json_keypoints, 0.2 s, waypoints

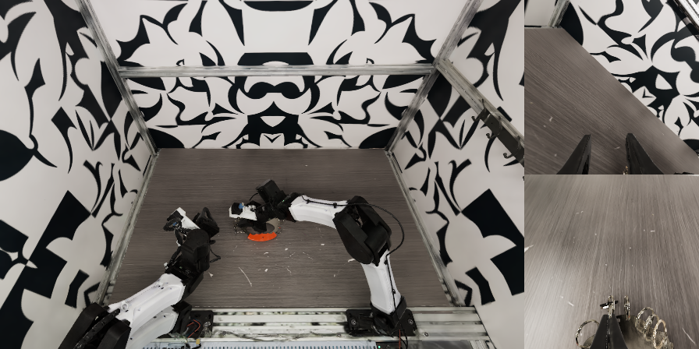R 306 130 70, -4 77 -64, 99 10 6, 2. L 300 254 155, 97 13 -21, 23 -74 63, 33. Camera -128 61 899, 63 -1 -78, -1 -100 1
{"right": {"points": [310.3, 37.9, 147.4, 295.1, 128.7, 69.6, 316.5, 130.9, 71.0]}, "left": {"points": [183.3, 239.1, 179.4, 305.8, 234.5, 171.2, 293.6, 273.9, 138.0]}}

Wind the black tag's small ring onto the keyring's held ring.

{"right": {"points": [310.8, 32.8, 115.8, 296.2, 121.3, 35.5, 315.9, 124.5, 38.0]}, "left": {"points": [185.2, 237.1, 181.9, 307.6, 230.2, 172.2, 295.5, 270.6, 138.9]}}
